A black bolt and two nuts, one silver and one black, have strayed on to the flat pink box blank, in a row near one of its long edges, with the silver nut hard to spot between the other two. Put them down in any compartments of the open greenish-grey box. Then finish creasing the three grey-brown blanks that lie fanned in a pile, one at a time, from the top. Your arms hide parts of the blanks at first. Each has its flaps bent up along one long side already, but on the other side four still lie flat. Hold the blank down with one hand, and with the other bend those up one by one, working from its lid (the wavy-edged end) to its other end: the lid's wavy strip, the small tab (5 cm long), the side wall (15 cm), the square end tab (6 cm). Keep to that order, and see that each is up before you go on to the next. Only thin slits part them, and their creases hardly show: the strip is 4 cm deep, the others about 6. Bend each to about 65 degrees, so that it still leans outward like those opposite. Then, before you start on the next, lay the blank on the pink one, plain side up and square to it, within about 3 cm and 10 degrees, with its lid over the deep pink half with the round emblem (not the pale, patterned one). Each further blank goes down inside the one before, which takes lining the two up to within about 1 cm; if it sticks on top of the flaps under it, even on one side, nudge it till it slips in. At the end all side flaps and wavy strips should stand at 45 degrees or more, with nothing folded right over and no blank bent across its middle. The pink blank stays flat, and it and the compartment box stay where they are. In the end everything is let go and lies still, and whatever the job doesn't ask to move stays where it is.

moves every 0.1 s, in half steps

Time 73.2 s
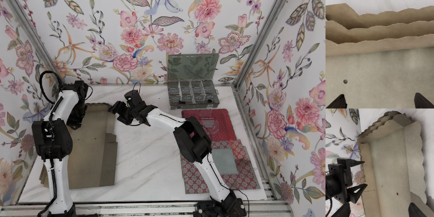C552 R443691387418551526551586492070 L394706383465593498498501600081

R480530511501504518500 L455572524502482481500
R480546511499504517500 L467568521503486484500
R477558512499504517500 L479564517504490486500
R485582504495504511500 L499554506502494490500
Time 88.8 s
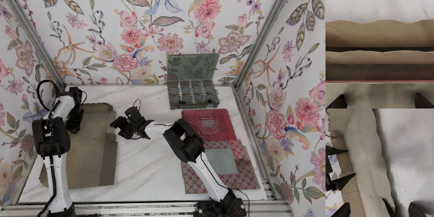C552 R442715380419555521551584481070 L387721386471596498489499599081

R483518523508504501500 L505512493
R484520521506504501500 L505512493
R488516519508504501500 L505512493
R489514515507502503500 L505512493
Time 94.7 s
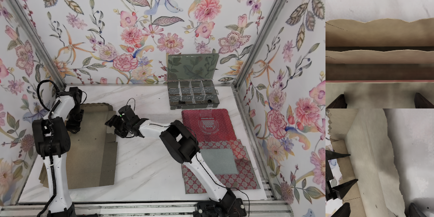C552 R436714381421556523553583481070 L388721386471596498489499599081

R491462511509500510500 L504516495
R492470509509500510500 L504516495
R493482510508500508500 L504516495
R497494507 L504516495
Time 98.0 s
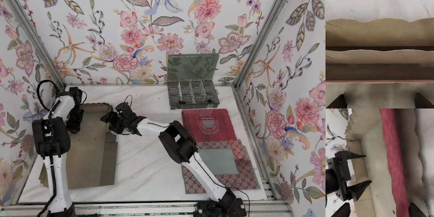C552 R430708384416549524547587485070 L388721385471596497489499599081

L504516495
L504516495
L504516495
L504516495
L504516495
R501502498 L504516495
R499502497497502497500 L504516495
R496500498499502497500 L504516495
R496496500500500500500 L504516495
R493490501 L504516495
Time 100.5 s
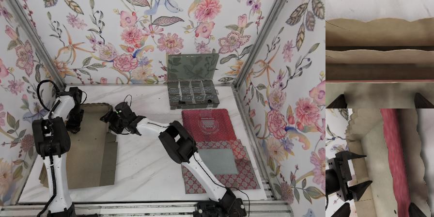C552 R430708384417550524547587485070 L388721385471596497489500599081

R545450498511492509500 L504516495
R562440498513494510500 L504516495
R570418509516496513500 L504516495
R574426506514496508500 L504516495
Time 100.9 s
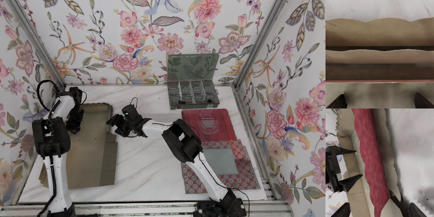C552 R439711381417552521549585484070 L388721385471596497489500599081

R575448498509496500500 L504516495
R558466492507494499500 L504516495
R542494479500490489500 L504516495
R533514469497488481500 L504516495
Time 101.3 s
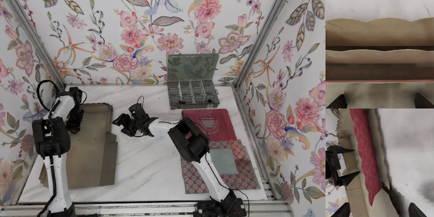C552 R447710380419555520553584485070 L388721385471596497489500599081

R526508470496490483500 L504516495
R521506468498490484500 L504516495
R514504467499488487500 L504516495
R506502466501488487500 L504516495
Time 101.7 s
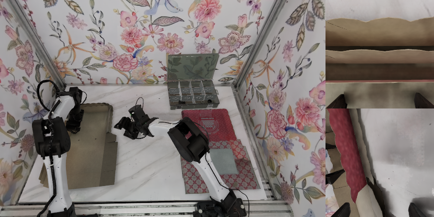C552 R449715377423561516560579485070 L388721385471596497489500599081

R500500465502488490500 L504516495
R494500473501492494500 L504516495
R494504480498498495500 L504516495
R498504488 L504516495
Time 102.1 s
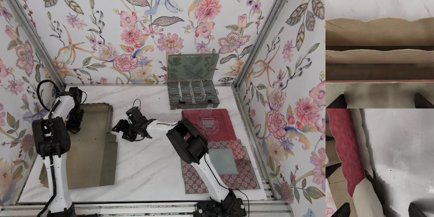C552 R447715373423562513561578488070 L388721385471596497489500599081

R496502494 L504516495
R494502499 L504516495
R490502502 L504516495
R488504502 L504516495
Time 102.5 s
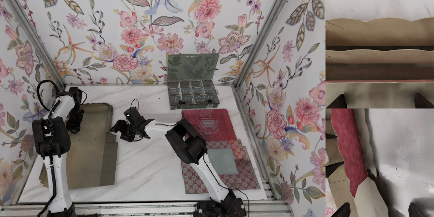C552 R445715373423562513561578488070 L388721385471596497489500599081

R494506499 L503516497
R498502499498500499500 L503516497
R502500501500500500500 L504516495
L504516495
R503500503 L504516495
R503500503 L503516497
R503498503 L503516497
R503500503 L503516497
L503516497
L503516497
L503516497
L503516497
L503516497
L503516497
L503516497
L503516497
R496504498499500497500 L503516497
R490508498495502496500 L503516497
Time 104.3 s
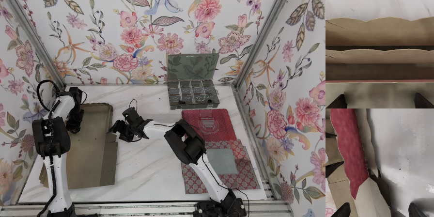C552 R443715372423563512562578488070 L388721385471596497489500599081

R482508497 L503516497
R476506496497502497500 L503516497
R481506489495500496500 L503516497
R488504488495498496500 L503516497
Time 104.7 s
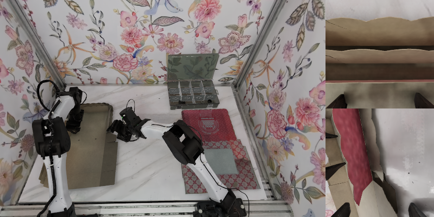C552 R440715372423563512562578488070 L388721385471596497489500599081

R492482492496498498500 L503516497
R493460497497500503500 L503516497
R491458500500500504500 L503516497
R489458504504500506500 L503516497
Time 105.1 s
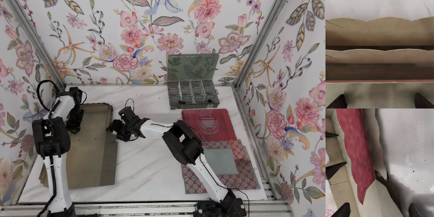C552 R440714372424563512562577487070 L388721385471596497489500599081

R490462502504500506500 L503516497
R492464503504500506500 L503516497
R492464503502500505500 L503516497
R493464501 L503516497
R493464501502500505500 L503516497
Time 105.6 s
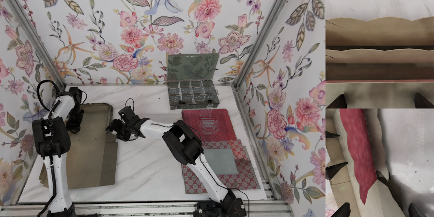C552 R439714373423563512562578487070 L388721385472596497489500599081

R493466501 L503516497
R493468501 L503516497
R494470499 L503516497
R496476498 L503516497
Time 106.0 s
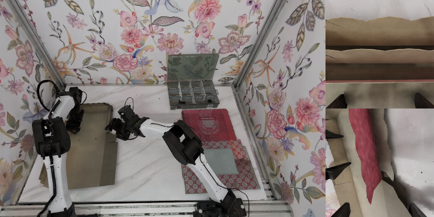C552 R439712373423562513561578488070 L388721385472596497489500599081

R499482497 L503516497
R499486497 L503516497
R499492497 L503516497
L503516497
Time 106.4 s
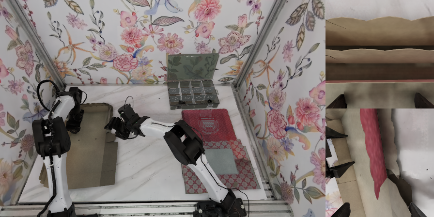C552 R439709373422561513560579488070 L388721385472596497489500599081

L503514497
R499504497 L502516496
R501504498 L502516496
L503516497
L502516496
L502514496
L502516496
L503516497
L502516496
R487482501502502510500 L502514496
R473462501505502519500 L503516497
R462440503507504529500 L502516496
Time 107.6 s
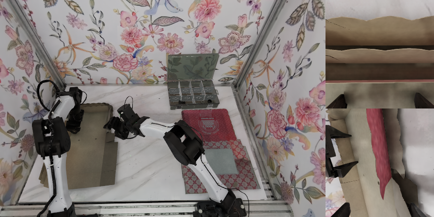C552 R437707373420558514557581488070 L388721385472596497489500599081

R455428502509504534500 L502516496
R458438491510502533500 L502516496
R465454485508500527500 L502516496
R476470485505498519500 L503516497
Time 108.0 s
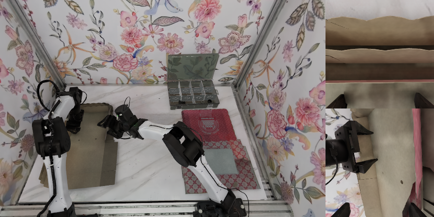C552 R431700371413547516546588490070 L388721385472596497489500599081

R489488491502498510500 L502516496
R500502496501500503500 L502514496
R508512497500500496500 L502516496
R511518496501500494500 L502516496
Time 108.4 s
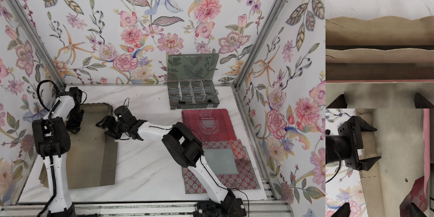C552 R430700370412545515545589491070 L388721385472596497489500599081

R511520496500500491500 L502514496
R513524495498500490500 L502516496
R513524495500500489500 L502514496
R511520496501498492500 L502516496
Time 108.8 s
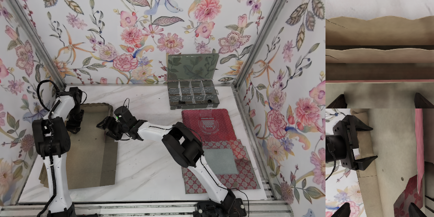C552 R431701370413548514547588489070 L388721385472596497489500599081

R510516498502498494500 L502516496
R507512499 L502516496
R507512499 L502516496
R507512499 L502516496
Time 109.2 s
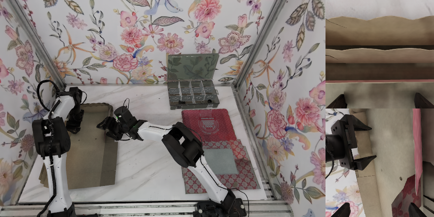C552 R431702370414548514547588490070 L388721385472596497489500599081

R507512499 L502516496
R507510499 L502516496
R504504500 L502516496
L502516496
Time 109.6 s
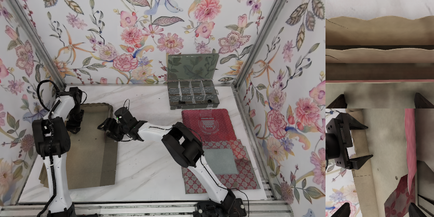C552 R432703369414550514549587491070 L388721385472596497489500599081

R501496503 L502516496
R501496503 L502516496
L502514496
L502516496
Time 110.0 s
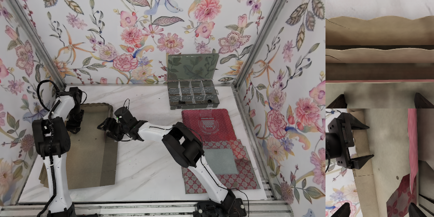C552 R432703369414549514548587491070 L388721385472596497489500599081

L502516496
L502516496
R512484488506496507500 L502516496
R523464473511490514500 L502516496
R539464460510490513500 L502516496
R542460459510488513500 L502516496
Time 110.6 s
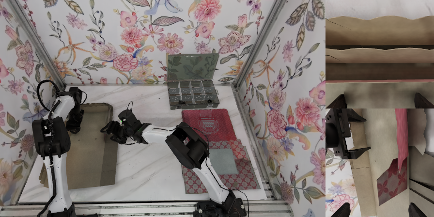C552 R437702363414549512549587493070 L388721385472596497489500599081

R545466461509490510500 L502516496
R550478461506490507500 L502516496
R556490467505494504500 L502516496
R558494473503498503500 L502516496
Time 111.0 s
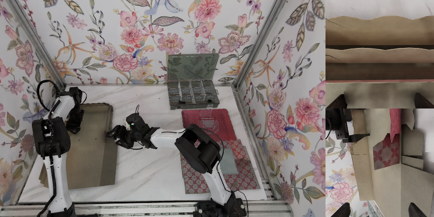C552 R447700355413549509549587495070 L388721385472596497489500599081

R551508478503504499500 L501516498
R542518479502508494500 L502516496
R523536477503512488500 L502516496
R509550475502512486500 L501516498
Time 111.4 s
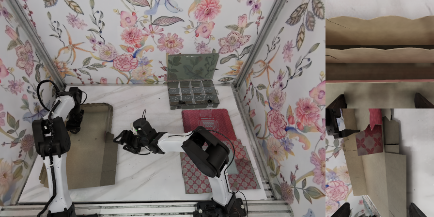C552 R455703351416553511553585493070 L388721385472596497489500599081

R495552465501508487500 L501516498
R491548461500504489500 L501516498
R491542470499504493500 L501516498
R491540481498504495500 L501516498
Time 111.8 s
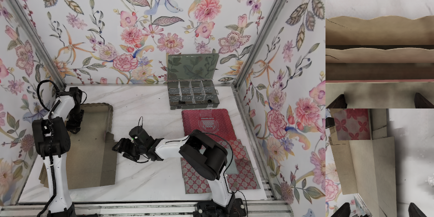C552 R454708344419558510558582495070 L388721385472596497489500599081

R490538487495504496500 L501516498
R492542488495502496500 L501516498
R494544489493502495500 L501516498
R491546492493502495500 L501516498
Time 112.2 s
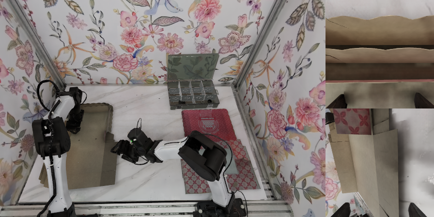C552 R453708342419558510557582495070 L388721385472596497489500599081

R488548493492502494500 L501516498
R483546493492502494500 L501516498
R479540493493502495500 L501516498
R479528498496500498500 L501516498
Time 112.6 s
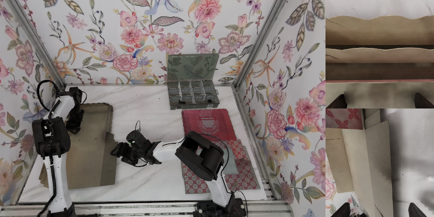C552 R452711340420559508559580494070 L388721385472596497489500599081

R480520500 L501514498
R485520504 L501516498
R487522505 L501516498
R487522505 L501516498
R487522505 L501516498
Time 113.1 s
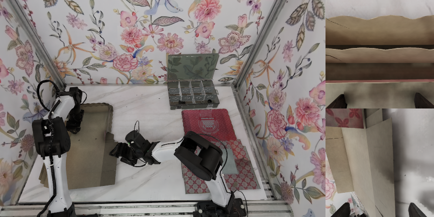C552 R451712340420560507559580494070 L388721385472596497489500599081

R489518504 L501516498
R493510501 L501516498
R495500502 L501516498
R497496503 L501514498
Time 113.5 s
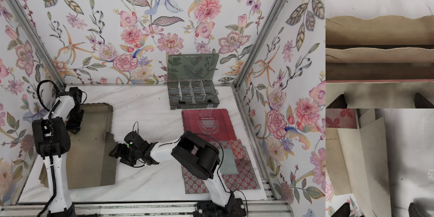C552 R450714340420560507560580493070 L388721385472596497489500599081

R498498504 L501514498
L501514498
L501516498
L501516498
L501514498
R496506500499500497500 L501516498
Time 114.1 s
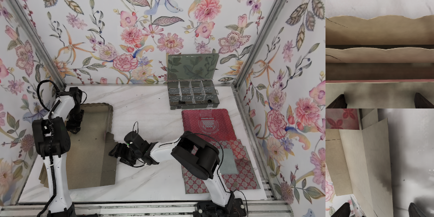C552 R450714340420560508559580493070 L388721385472596497489500599081

R489508500498502495500 L501516498
R482508497 L501516498
R480510491496500494500 L501516498
R490512487494498493500 L501516498
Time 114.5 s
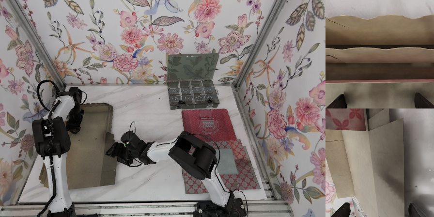C552 R446713340420559508559581493070 L388721385472596497489500599081

R501512487493498491500 L501514498
R504490491494498493500 L501516498
R501468494496498498500 L501514498
R495462496499498502500 L501514498
